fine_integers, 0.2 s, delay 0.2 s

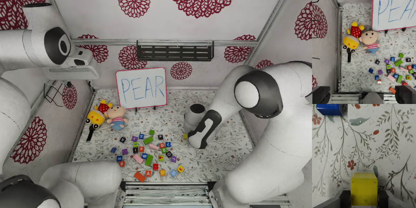R 318 -145 34, -1 0 -100, 100 -1 -1, 29. L 330 374 466, 0 0 -100, 1 -100 0, 78. Camera -125 62 888, 64 -1 -77, 0 -100 0
31843,-14452,3368,-22272,-22089,38,2850,33043,37373,46612,31405,218,-50,7771

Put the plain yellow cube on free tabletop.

31865,-14429,3370,-22272,-22089,38,6052,33013,37395,46618,31408,209,-58,7800
